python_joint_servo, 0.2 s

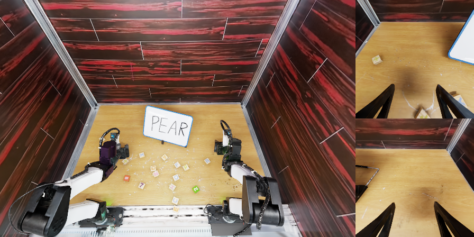R joints -6 77 22 25 -5 -3, 356 -325 98, 86 0 -51, 1 -100 2, 74. L joints -12 73 22 16 -14 -7, 337 269 88, 81 6 -58, 5 -100 -4, 76. Camera -102 -57 908, 61 -1 -79, -1 -100 0
right.servo_j([-0.111, 1.342, 0.386, 0.437, -0.083, -0.058])
right.gripper.move(0.074)
left.servo_j([-0.214, 1.282, 0.384, 0.276, -0.239, -0.123])
left.gripper.move(0.076)

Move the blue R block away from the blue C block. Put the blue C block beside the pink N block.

right.servo_j([-0.066, 1.284, 0.457, 0.210, -0.031, -0.107])
right.gripper.move(0.068)
left.servo_j([-0.377, 1.211, 0.439, -0.008, -0.367, -0.240])
left.gripper.move(0.070)
